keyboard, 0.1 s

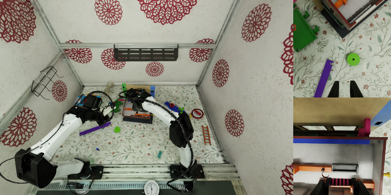R -39 708 497, 2 88 48, 99 4 -12, 40. L -253 700 407, 29 88 37, 68 9 -73, 15. Camera 879, 0 77 64, 100 0 0

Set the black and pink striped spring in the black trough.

R> r1 x1 L> x1
